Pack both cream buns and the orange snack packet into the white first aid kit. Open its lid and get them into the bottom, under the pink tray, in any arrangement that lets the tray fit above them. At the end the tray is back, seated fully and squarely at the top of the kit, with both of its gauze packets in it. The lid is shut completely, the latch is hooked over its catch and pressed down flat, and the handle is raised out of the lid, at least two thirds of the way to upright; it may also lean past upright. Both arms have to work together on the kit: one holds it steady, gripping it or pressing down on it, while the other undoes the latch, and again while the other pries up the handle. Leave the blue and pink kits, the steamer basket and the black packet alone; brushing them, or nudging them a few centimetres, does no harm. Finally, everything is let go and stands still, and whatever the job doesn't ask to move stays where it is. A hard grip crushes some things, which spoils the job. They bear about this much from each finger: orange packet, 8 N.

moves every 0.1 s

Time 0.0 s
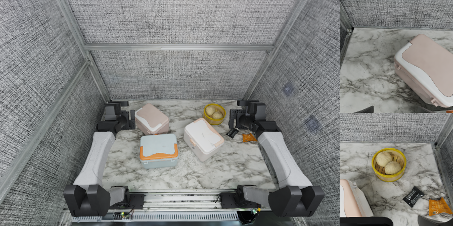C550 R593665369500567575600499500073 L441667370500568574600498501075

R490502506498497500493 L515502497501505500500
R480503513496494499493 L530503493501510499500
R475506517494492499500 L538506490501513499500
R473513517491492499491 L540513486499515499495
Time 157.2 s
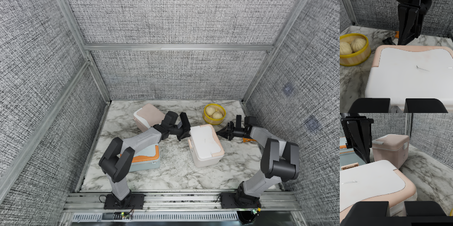C550 R571692370408524531532501595000 L532688363587546518521499402000

R496500497 L507500494
R496500497 L507499494
R496500497 L507500494
R496500497 L507500494
R496500497 L507500494
R496500497 L508497494
R496500497 L508495494
R496500497 L510490495
R496500497 L511486495
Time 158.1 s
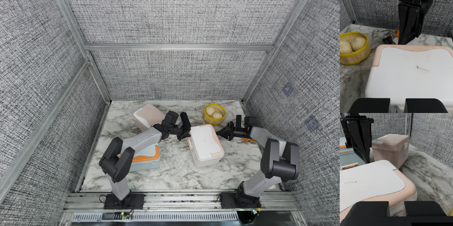C550 R571692370408524531532501595000 L532688362586548518521499402000

R496500498 L512481494
R496500498 L513479494501502497500
R497500498 L514479493501502496500
R496500498 L514478493502502495500
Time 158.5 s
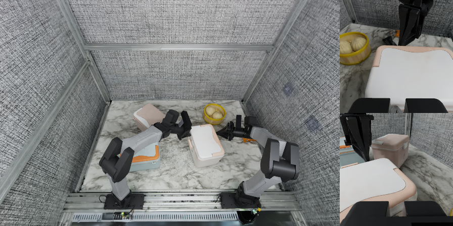C550 R571692370408524531532501595000 L533686362586549518522498402000

R496500498 L515476492502502495500
R496500498 L516474492502502494500
R496500498 L517471491503502493500
R496500498 L517470491503502492500
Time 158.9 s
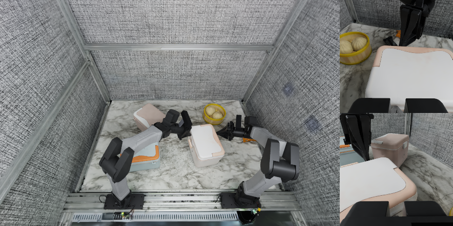C550 R572692370408525532533501594000 L533685363585549519523497403000

R496500497 L517470491503502493500
R495500497 L516471490503503493500
R494500498 L515472490503503493500
R494500497 L515472490503504493500
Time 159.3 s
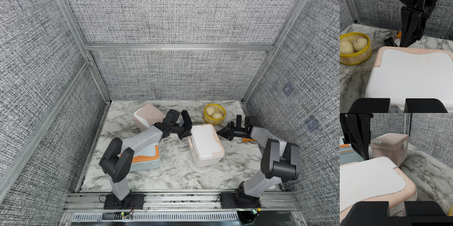C550 R572692370409525532533501594000 L533685363585548519524497403000

R494500497499498502500 L515472490504504494500
R494500497499498502500 L515473490504504494500
R494500497499498502500 L515472490504504493500
R494500497499498502500 L515473490503504494500
R494500497499498502500 L514473490503504494500
R494500497499498502500 L517465489504503491500
R494500497499498503500 L520459488505502489500
R494500497499498503500 L524452488505502488500
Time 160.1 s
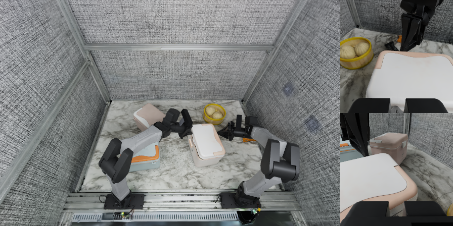C550 R572692370409525532534500594000 L535680364587544521525499403000

R492500496499497503500 L525452487504501488500
R492500496499497503500 L526456487502501488500
R492500496499497503500 L527461488502501489500
R493500497499497503500 L528469488500501490500
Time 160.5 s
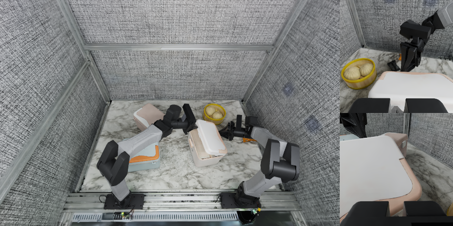C550 R572692370409525532533500594000 L542666365592531526526504403000

R494500497499497503500 L525479488497500492500
R497500499500498503500 L524487489495500494500
R500499501 L523492493495499495500
R504499503 L523493499495498495500
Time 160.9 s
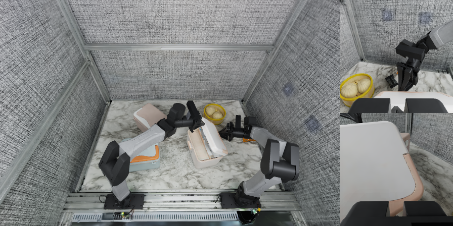C550 R571692368408526530532504595000 L549656363595521525525504403000

R506498504502499502500 L524495502495497495500
R509497508504499502500 L523499504495497498500
R513495513506499501500 L519503505494497501500
R515494516508500500500 L515505506495497502500
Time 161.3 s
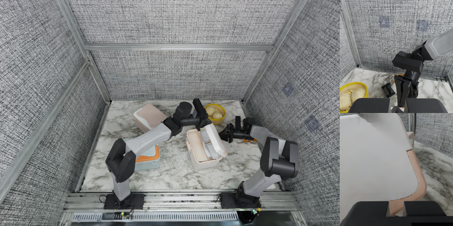C550 R570693365407525526529511595000 L557654363596518523523501403000

R515495518510501499500 L507502507496496501500
R517496518509502498500 L505497507498496500500
R518498517507502498500 L505499506497496500500
R519499517507502498500 L506500505497497501500
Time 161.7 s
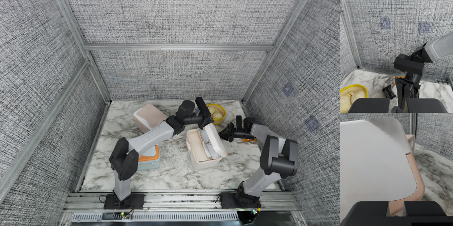C550 R571692366406523526528509596000 L560652364595518524524501403000

R519500517507503497500 L506502505497497501500
R519500517508503497500 L506501505497497501500
R518500515506503497500 L506501505497497501500
R518500515506503497500 L504501504497497501500
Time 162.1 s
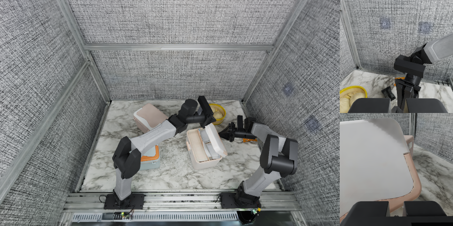C550 R572691367406522526528507596000 L563652365595518524524501403000

R516500515506502497500 L502502504498497501500
R516500515505502498500 L499504503497497501500
R515501515505503497500 L499504503497497501500
R515501515506503497500 L499505503497497501500
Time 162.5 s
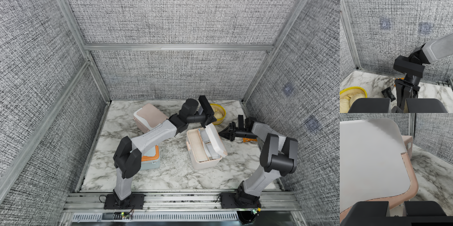C550 R574691368406522527529505596000 L563651365595518524524501403000

R512501510504502498500 L498504503497497501500
R507502505 L499504502498497500500
R504502503 L499502502
L499502501
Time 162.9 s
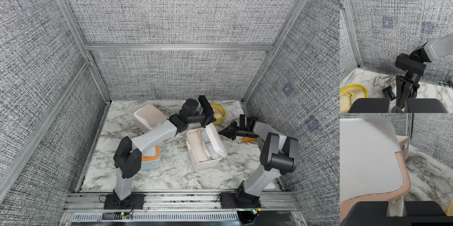C550 R576691370407522529530502595000 L563652366595519526527499404000

L499502500
L500502499
L500503499
L499503499
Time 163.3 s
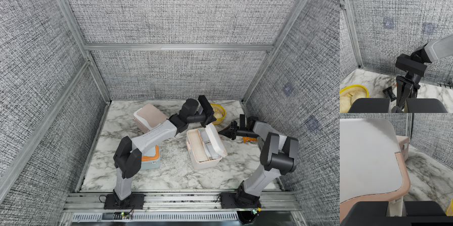C550 R576691370407522529530501595000 L563651366595518527527499404000

L499504499
L499504499
L499503499
L499502499
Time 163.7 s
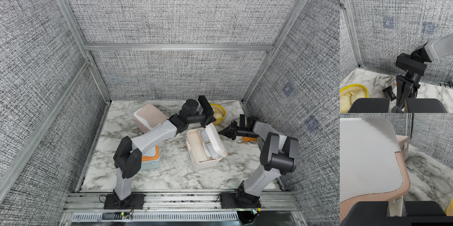C550 R576691370407523529530501595000 L563652366595519527527499404000

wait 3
L500498500
L500498500
L500498500
L500498500
L500498500
L500498500
hold
hold
R513499496498501499500 L490487498
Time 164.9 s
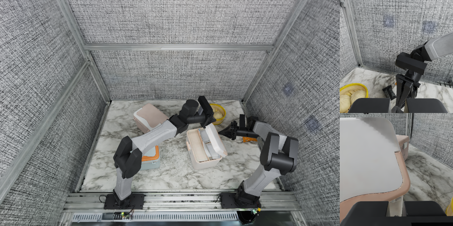C550 R576691369407523529530504595000 L563653366594520527527499404000

R526498493497503497500 L479476496
R524500499503502495500 L480475497
R515488510506502492500 L472471495503500497500
R506475514502502491500 L462478494503501497500
